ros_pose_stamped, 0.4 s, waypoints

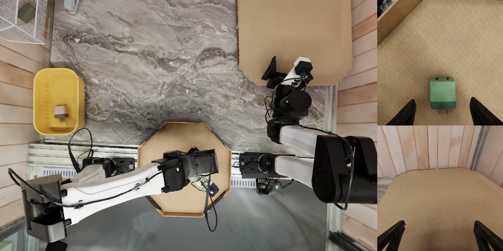R 355 -352 107, 96 -23 -17, -23 -97 3, 93. L 3 -28 67, -23 -24 -94, -72 70 0, 69. Camera 139 -13 739, 2 0 -100, -3 -100 0
right_pose: {position: {x: 0.3552, y: -0.3523, z: 0.1073}, orientation: {x: 0.760, y: -0.077, z: 0.639, w: 0.084}}
right_gripper: {position: 0.0932}
left_pose: {position: {x: 0.0031, y: -0.0276, z: 0.0666}, orientation: {x: 0.382, y: -0.908, z: 0.067, w: 0.156}}
left_gripper: {position: 0.0687}

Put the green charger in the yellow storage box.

right_pose: {position: {x: 0.3552, y: -0.3524, z: 0.1074}, orientation: {x: 0.760, y: -0.077, z: 0.640, w: 0.084}}
left_pose: {position: {x: 0.0035, y: -0.0250, z: 0.0300}, orientation: {x: 0.376, y: -0.911, z: 0.065, w: 0.157}}
left_gripper: {position: 0.0695}
